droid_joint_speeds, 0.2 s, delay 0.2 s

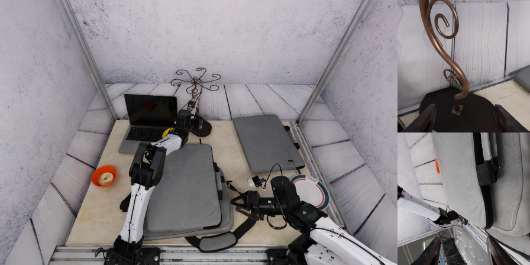R joints 32 45 22 -15 -41 66, 151 -84 153, 18 87 -46, -11 -44 -89, 53. L joints -20 137 102 21 0 0, 644 78 151, 91 -32 -25, -33 -94 0, 67. Camera -128 63 876, 66 0 -75, 0 -100 1

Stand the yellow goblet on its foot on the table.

[0.00, 0.00, 0.00, 0.00, 0.00, 0.00, 0.42, 0.00, 0.36, 0.59, -0.20, 0.00, 0.00, 0.25]
